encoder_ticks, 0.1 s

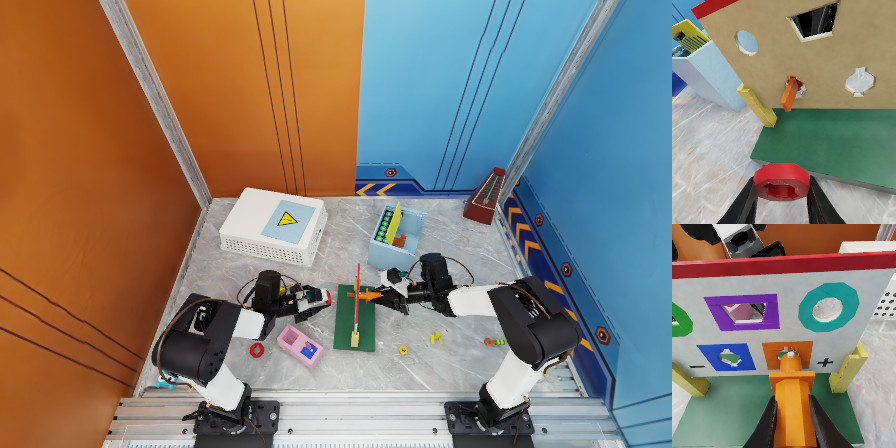R joints 20 101 38 21 -60 -36, 283 -47 90, 7 94 -34, 100 -8 -1, 24. L joints -16 93 23 37 49 48, 282 99 74, 34 -87 -36, -92 -22 -34, 37. Camera -127 61 900, 64 0 -77, 0 -100 0
2273,3198,2481,2290,1371,1640,24,1871,3110,2304,2467,2601,2589,37

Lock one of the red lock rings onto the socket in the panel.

2273,3198,2481,2290,1371,1640,0,1905,3184,2351,2564,2760,2742,0
